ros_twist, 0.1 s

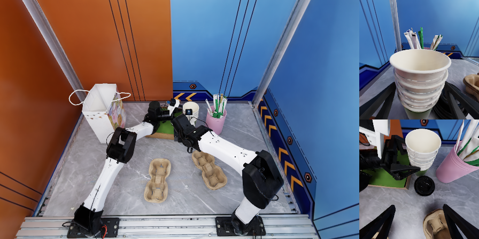R 373 -102 165, 70 -6 -71, -3 -100 5, 93. L 531 -96 124, 5 -100 2, -100 -5 3, 92. Camera -137 -47 858, 65 -1 -76, -1 -100 0

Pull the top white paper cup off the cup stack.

right_twist: {linear: {x: 0.204, y: -0.061, z: -0.006}, angular: {x: 0.01, y: -0.30, z: 0.05}}
right_gripper: {position: 0.093}
left_twist: {linear: {x: 0.002, y: 0.005, z: -0.002}, angular: {x: 0.00, y: 0.00, z: 0.00}}
left_gripper: {position: 0.086}
